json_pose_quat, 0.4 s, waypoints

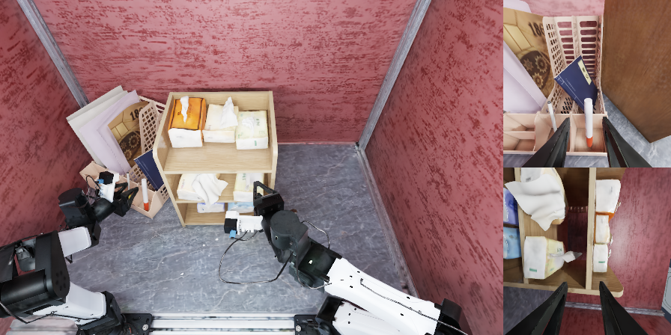R 268 -100 315, 93 35 -9, 8 4 100, 48. L 387 328 159, 88 -41 -26, -43 -90 -2, 45. Camera -139 -87 905, 64 1 -77, 1 -100 0
{"right": {"position": [0.268, -0.100, 0.315], "rotation": [0.387, 0.416, 0.610, 0.553], "gripper": 0.048}, "left": {"position": [0.387, 0.328, 0.159], "rotation": [0.127, 0.772, -0.179, 0.596], "gripper": 0.045}}

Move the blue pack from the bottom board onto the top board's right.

{"right": {"gripper": 0.049}, "left": {"position": [0.328, 0.291, 0.187], "rotation": [0.011, 0.762, -0.216, 0.611]}}
